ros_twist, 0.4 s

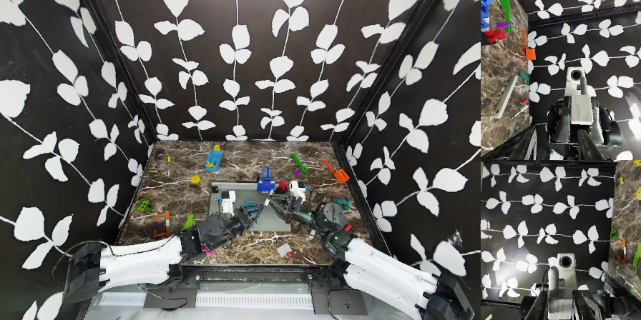R 191 -46 286, 42 90 10, 7 8 -99, 20. L 162 -6 267, 57 -82 -8, -5 -13 99, 37. Camera -124 59 883, 63 0 -77, 1 -100 1

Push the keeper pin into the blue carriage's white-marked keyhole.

right_twist: {linear: {x: -0.004, y: 0.003, z: -0.001}, angular: {x: 0.00, y: 0.00, z: 0.03}}
right_gripper: {position: 0.000}
left_twist: {linear: {x: 0.016, y: -0.024, z: 0.000}, angular: {x: 0.01, y: -0.01, z: 0.00}}
left_gripper: {position: 0.036}
